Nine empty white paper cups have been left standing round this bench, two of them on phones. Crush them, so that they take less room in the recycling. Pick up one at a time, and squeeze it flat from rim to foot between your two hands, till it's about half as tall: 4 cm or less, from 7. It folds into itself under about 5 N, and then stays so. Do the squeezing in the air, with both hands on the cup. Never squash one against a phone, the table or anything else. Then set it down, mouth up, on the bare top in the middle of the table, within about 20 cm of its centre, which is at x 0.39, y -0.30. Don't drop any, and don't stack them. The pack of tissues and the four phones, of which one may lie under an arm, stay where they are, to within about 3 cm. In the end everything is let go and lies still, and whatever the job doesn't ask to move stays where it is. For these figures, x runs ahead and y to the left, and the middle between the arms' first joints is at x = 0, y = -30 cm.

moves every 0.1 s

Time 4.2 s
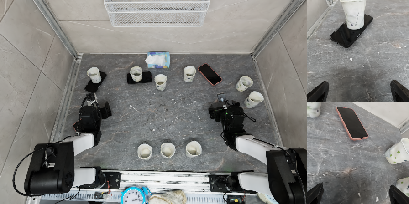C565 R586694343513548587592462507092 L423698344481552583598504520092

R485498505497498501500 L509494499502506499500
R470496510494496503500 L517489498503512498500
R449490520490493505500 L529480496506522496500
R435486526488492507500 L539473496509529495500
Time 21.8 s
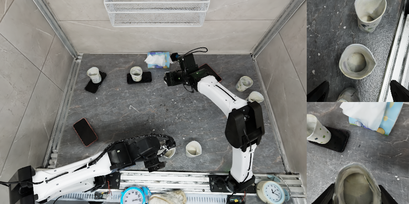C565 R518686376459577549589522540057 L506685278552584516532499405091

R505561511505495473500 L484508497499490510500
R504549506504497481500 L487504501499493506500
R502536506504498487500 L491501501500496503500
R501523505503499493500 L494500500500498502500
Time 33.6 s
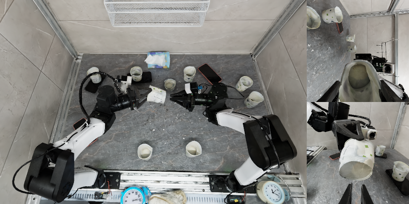C565 R516662335400500508508502600011 L495658339589518541519402501058

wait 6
R498502497 L502502500
R495503495 L504502499
R494504494 L505502499
R493501497 L506502500
R492498501 L510502499
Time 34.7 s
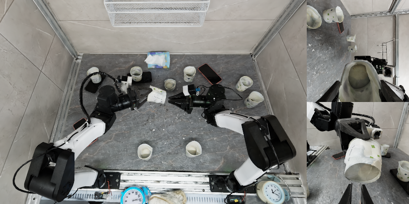C565 R514663333400501506506503600011 L496658339589518541519402502058

R491496504 L512502499
R490495506 L512502499
R490494507 L511500500
R489492508 L511500501
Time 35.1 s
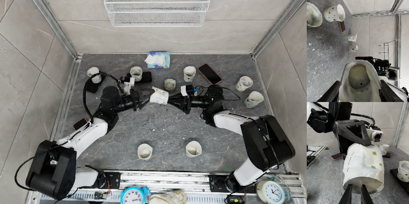C565 R513663333400501508508504600011 L498660339589520542520402503058

R486491507 L514500499
R483490505503500501500 L518500496
R480490503504499501500 L520500494
R479490502504498501500 L521501492500503498500
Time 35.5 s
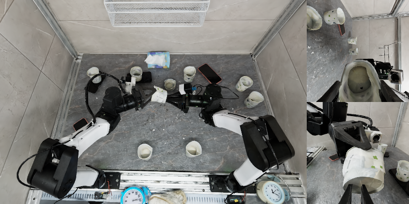C565 R511663334400502509509505599011 L500660340588519544520402502058

R480491502504498502500 L521501492500503498500
R480491502504498502500 L520501492500503499500
R482493502504498502500 L518501492499503499500
R481493503504498501500 L517502493499503499500
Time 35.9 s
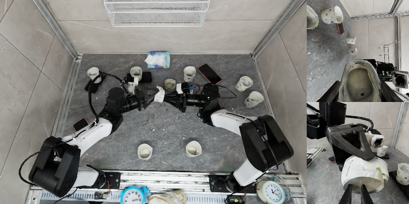C565 R508661334400502510510504599011 L503660340588518545520402501058

R481495503503498501500 L518503492499503499500
R482496503503498501500 L518504492498503499500
R483496501503498502500 L518504489498505499500
R483495499504497502500 L518503487498506499500
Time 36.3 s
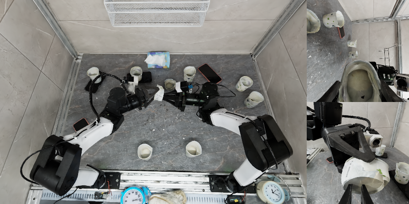C565 R507662336401502512512506599011 L503661342586519548520402502058

R483494498504496502500 L518502485498507499500
R484493497504496502500 L518502484499508498500
R484494497504496502500 L518502484499508498500
R484493497504496502500 L518502484498508498500
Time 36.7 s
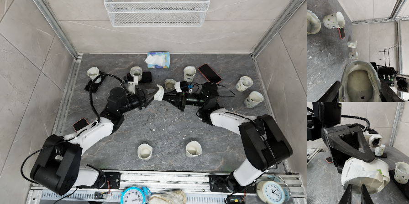C565 R507662336401502512512506599011 L503661342585519549520402502058

R484494496504496502500 L518502483498508499500
R484494496504495502500 L518502483498508499500
R496497496504495502500 L512501488498508499500
R508499496504495502500 L505500492498508499500
R519502496504495502500 L499500496498509499500
R528506497504496502500 L492500500499508499500
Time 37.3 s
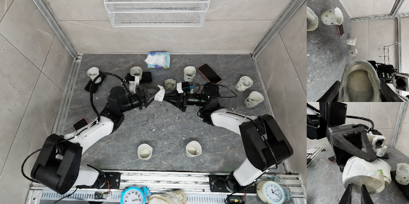C565 R509662335400502509510504599011 L504660341587519545520402502058

R530510509501501496500 L487507504501507508500
R530511522498506491500 L485513506504506517500
R531514536495511483500 L485519505506508526500
R533515547493515477500 L482527503506509532500
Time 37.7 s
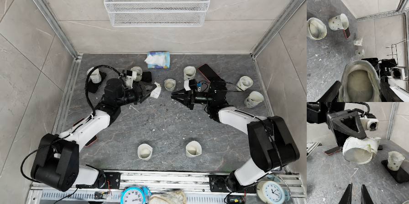C565 R519665342402511516516507598011 L499661346586529542534406495058

R538521555490519472520 L479534502505509536500
R543532555486521468520 L477541501504509538500
R545541552482522466535 L476545501503508540500
R546549551480522466524 L473546501503507541500
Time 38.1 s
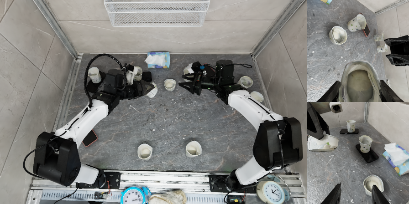C565 R531664361414536535539505592048 L494667349576552539562423483058

R548557550478523465536 L471543502504507541500
R550557549478523465524 L471540502505507541500
R549550546480521467526 L471539503505507542500
R548543542482520470514 L471539503506507542500
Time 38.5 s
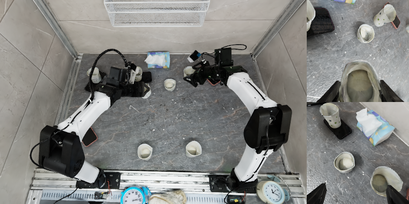C565 R542674376435563543558505581083 L487675353557571540582449474058

R542538532484517475508 L473547502506507541500
R537535525486514478500 L474554502506506540500
R527530512488510485500 L478559502505505534500
R519524504491506491500 L481562500504504528500
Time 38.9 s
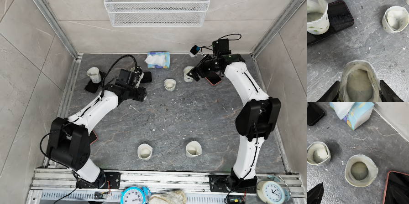C565 R551680385457579543570500572090 L481691354530585543592486464058

R513519499493503495500 L485553498503502520500
R509515501496502497500 L490541499503501514500
R507512504497502498500 L494522501504500508500
R506512505 L497511501503500505500
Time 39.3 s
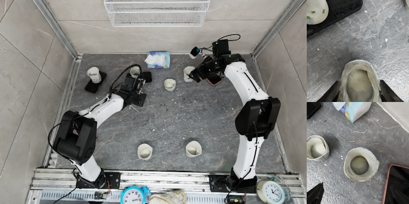C565 R553682384460582541571500570090 L479701355521588544592498461058

R505510505 L497508499502499503500
R503508502 L498509496500499503500
R501503501 L498509495
L498510494499499503500
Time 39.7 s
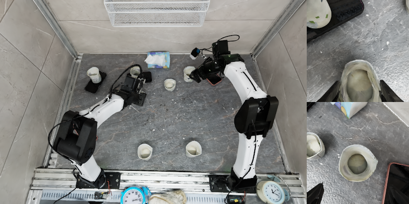C565 R554684385461583539572501570090 L479701355520587546592499461058

R498498501 L498510494
R499498501 L498508495
L498504498
hold
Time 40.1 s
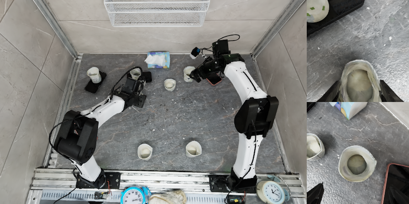C565 R554684385461583540572501570090 L478703354518588545592501461058

hold
hold
R498503501 L500500499499500499523
R497505503 L500500499499500499523
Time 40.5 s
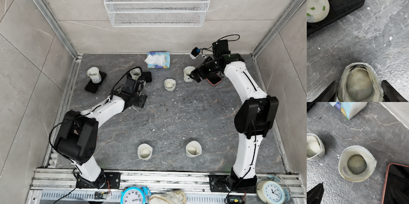C565 R554684386461583540572501570090 L478703354518588545592501462072

R497506503 L500500499499500499515
R496506505 L500499499
R496505506
R496504506 L500498500
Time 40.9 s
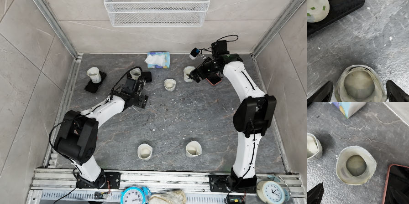C565 R554686387461583539572501569090 L478703354518588545592501462080

R495504506 L500495499
R494505506 L500492499
R493504506 L500490500
R492504506 L501486501
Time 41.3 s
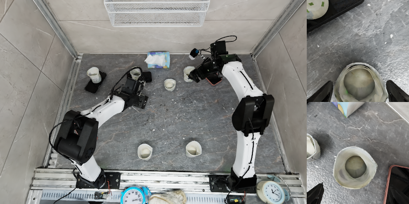C565 R554688387461584538572502569090 L478704353517589543592501462080

R492504507 L502482502
R492503508 L502480504
R492504508 L502477505503500499500
R492504508 L502475505503500499500
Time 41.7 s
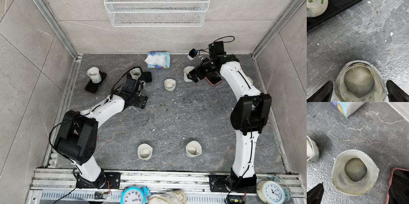C565 R553690388461584538572502569090 L477704353516589542592501462080

R492504507 L503474505503500499500
R491504507 L502471506504500498500
R492504508 L502470505504500498500
R492503508 L502470505504500498500
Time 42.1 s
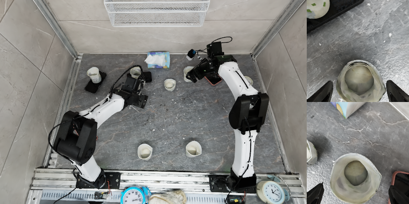C565 R551692390461584538572502569090 L478702353516590541592501462080

R492503508 L502470505504500498500
R492503507 L502470505504500498500
R492502507 L502470504504500498500
R493502506 L502470504504500498500
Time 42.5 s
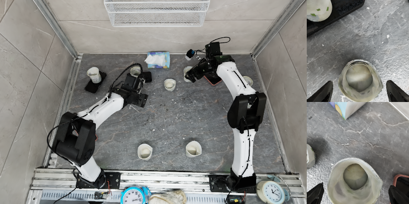C565 R550693391461584538572502569090 L478699353516590541592501462080

R493502506 L502469505504500498500
R494501506 L502470505504500498500
R494500505503500501495 L502469504504500498500
R495499504503500501495 L501469503504500498500
